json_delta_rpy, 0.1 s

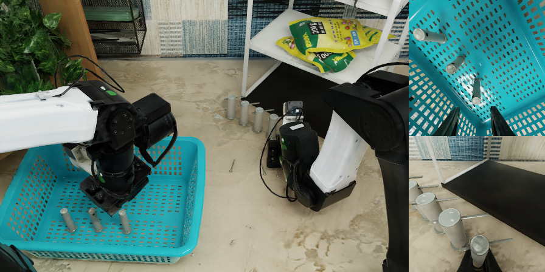R 415 -162 23, 93 2 -37, 2 -100 -1, 13. L 179 171 99, 11 14 -98, 79 -62 0, 40. Camera -244 0 713, 69 2 -72, 2 -100 -2

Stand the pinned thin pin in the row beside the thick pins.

{"right": {"position": {"x": 0.1, "y": 0.4, "z": 0.0}, "grip": 0.00}, "left": {"rotation": {"roll": -0.1, "pitch": -0.1, "yaw": 0.0}}}
